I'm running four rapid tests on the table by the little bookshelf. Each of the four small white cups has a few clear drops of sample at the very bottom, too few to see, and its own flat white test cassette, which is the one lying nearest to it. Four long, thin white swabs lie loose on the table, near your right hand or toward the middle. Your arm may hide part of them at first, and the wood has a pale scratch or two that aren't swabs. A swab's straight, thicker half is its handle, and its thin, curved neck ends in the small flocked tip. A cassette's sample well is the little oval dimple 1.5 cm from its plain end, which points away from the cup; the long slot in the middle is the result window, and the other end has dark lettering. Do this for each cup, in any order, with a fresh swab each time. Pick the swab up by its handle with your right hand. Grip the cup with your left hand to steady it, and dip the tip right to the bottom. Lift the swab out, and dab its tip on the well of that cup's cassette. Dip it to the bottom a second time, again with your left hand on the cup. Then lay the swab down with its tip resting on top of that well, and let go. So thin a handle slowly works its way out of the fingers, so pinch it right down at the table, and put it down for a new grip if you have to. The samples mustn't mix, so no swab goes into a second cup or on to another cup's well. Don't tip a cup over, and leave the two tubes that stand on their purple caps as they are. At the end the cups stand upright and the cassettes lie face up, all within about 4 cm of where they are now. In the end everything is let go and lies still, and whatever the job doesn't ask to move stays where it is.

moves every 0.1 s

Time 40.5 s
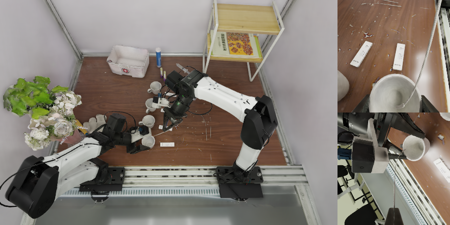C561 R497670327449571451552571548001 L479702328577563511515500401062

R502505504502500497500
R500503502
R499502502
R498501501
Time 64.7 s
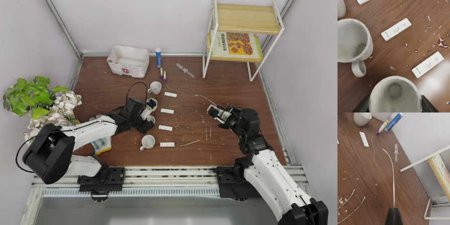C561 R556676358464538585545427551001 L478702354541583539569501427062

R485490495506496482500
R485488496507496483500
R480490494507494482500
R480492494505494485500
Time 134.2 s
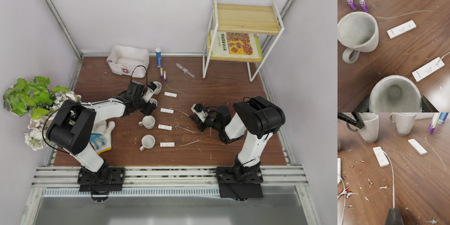C561 R531710364427543553557496582001 L481702379541578548574501433062

R502509496497500499500
R501507497497500499500
R501507497
R501507497
R502507497
R502507497
R501506497
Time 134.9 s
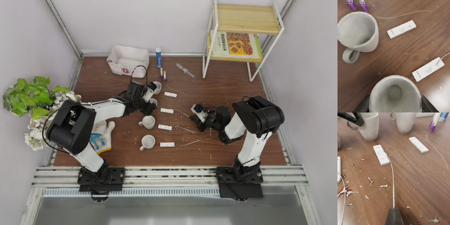C561 R531711364427544552557497582001 L481702379541578548574501433062

R501505498
R501504498
R501503498
R501502499
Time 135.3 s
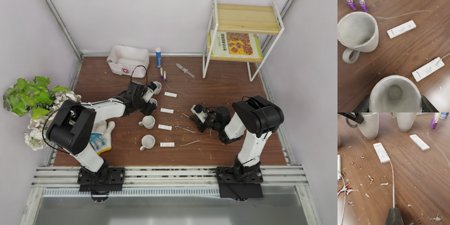C561 R531712363427545551556498582001 L481702379541578548574501433062

hold
hold
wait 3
R500501500
R500502499 L500501501
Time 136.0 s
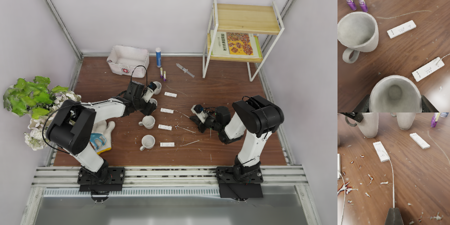C561 R531712363427545551557498582001 L481702379541578548574501433062

R501503499 L500501501500500500532
R501502499500500500500 L500501500500500500532
L500501500500500500520
hold
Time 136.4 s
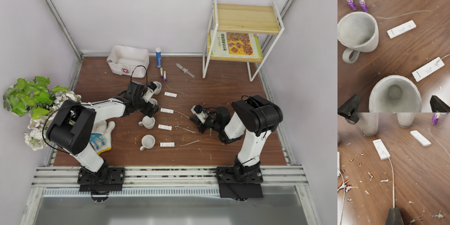C561 R531713363427546551557499582001 L481702379541578548574501433093

R500500500501500500514 L500500500
R500500500501500500513 L500498500
R500499500501500500509 L499491500
L499484499
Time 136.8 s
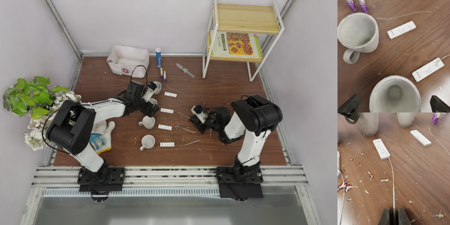C561 R531714363427546551557499582013 L481701380542577548574501433093

R500491499 L497477495498500500500
R500483497500499499500 L495476491496500501500
R502480486497496498500 L493475487494501502500
R503481476494493497500 L492476484493501503500
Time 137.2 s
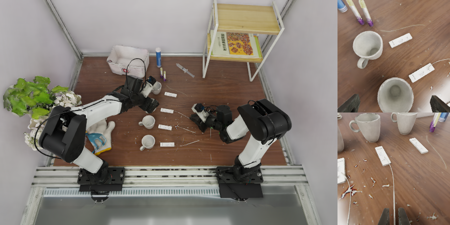C561 R531707362426544551556497583013 L481690380542576550574502433093

R505492461492488496500 L496477492493508500500
R507501450491486494500 L501478500494515498500
R505507457492488495500 L502488502494514498500
R503512457492487496500 L506498505495519497500
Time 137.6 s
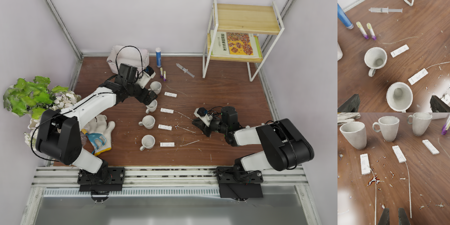C561 R533703352423548542547498588013 L481678384549573548569501427093

R502517457491487496500 L508509507495524496500
R501520470495490497500 L508514513495528495500
R498518487501494498500 L510513516497530493500
R497512498503496499500 L512515514498532493500
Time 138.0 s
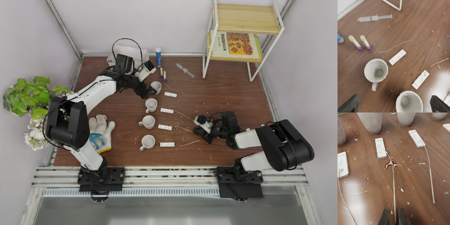C561 R534710343422553532540504591013 L482678392561571535552498414093

R496502502505497500500 L511517512498533492500
R497491506507498501500 L509521511498533493500
R497492504505499501500 L507523510497532493500
R498494502504499500500 L506525507497529494500
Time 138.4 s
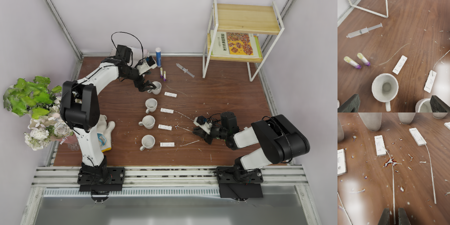C561 R534711344421552533540502592013 L484681402572566520526500403093

R498495502503499500500 L505525503497524495500
R498496501 L504524498496520496500
R499498501 L503522496495516497500
L502519494494512497500
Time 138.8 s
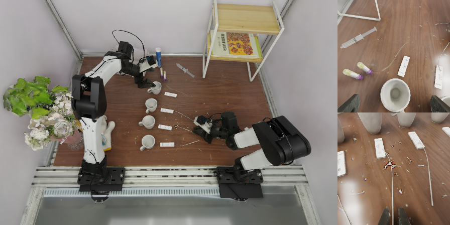C561 R533709345421551534539499592013 L485685407576565509509504400093

L500520492494509497500
L500521491493507497500
L500522492493505497500
L501522494493505497500
